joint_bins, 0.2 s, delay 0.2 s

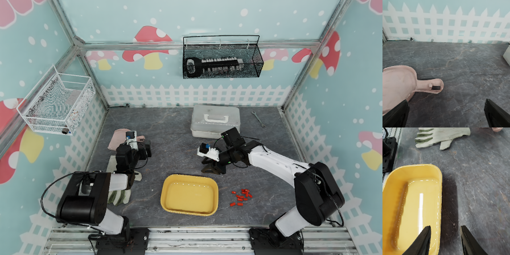R joints 31 92 58 -28 -42 -40, 257 -25 132, -2 75 -66, 99 -9 -13, 40. L joints -3 88 22 47 1 -3, 393 287 111, 94 -5 -34, -3 -100 6, 89. Camera -117 39 879, 62 -1 -78, 0 -100 1

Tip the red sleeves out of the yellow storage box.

128 129 128 128 128 128 114 128 128 128 128 128 128 255
